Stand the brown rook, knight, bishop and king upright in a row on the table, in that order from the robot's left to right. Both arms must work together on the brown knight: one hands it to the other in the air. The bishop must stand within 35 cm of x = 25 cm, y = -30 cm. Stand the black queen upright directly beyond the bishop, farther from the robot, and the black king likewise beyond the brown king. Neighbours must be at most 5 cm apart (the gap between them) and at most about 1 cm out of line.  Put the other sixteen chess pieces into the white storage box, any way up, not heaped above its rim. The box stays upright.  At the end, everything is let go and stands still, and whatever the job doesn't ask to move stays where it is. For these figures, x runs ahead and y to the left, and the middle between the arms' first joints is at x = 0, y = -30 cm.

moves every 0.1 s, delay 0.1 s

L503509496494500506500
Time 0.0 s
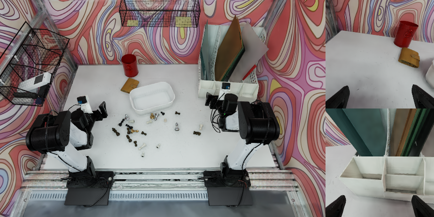C556 R567699406494532594599511502091 L409698391503523597599483500090

L505518492487501511500
L513519486481504520500
L517516483478506527500
L522514481476510532500
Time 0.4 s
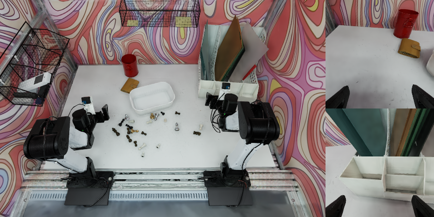C556 R567699406494532594599511502091 L414700388504534594600496497090

L522516479474511534500
L523520474470515537500
L524521471468517540500
L528519467466524543500
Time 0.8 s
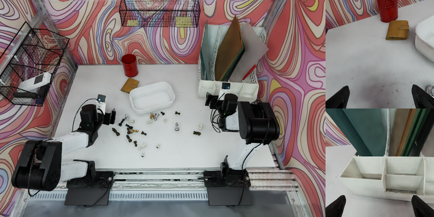C556 R567699406494532594599511502091 L425700384505553585594526478090

L531517464465529545500
L534515461463537545460
L536515459462542544460
L538516456461548540462
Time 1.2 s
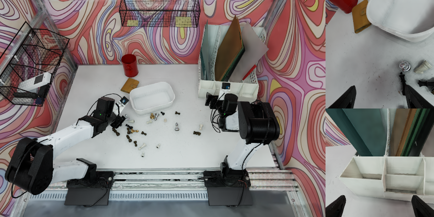C556 R567699406494532594599511502091 L441701377506577563562547437051

L539515454460551537481
L540514454461555530490
L542512455460557524500
L540513458463554517500
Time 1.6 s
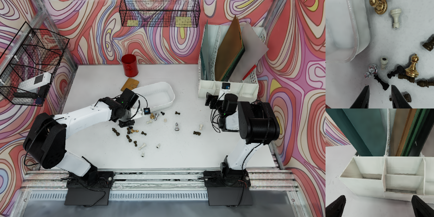C556 R567699406494532594599511502091 L457704369503595531505531405033

L540513462466551511500
L526517469474536506500
L513520477482522504500
L501515482488511503500
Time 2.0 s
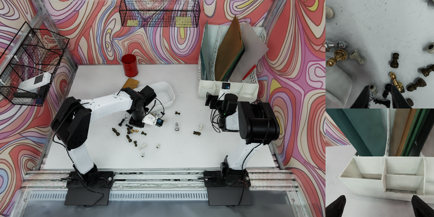C556 R567699406494532594599511502091 L469709364502600507465507407033

L499508486492506502500
L499503488494504501500
L499502488494503501500
L499502488494502501500
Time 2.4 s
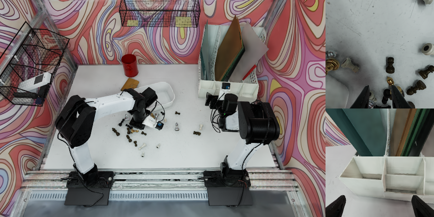C556 R567699406494532594599511502091 L469710363501600505461505408033

L499502488494502501500
L499502490495501501500
L498501493496501501500
L499501496
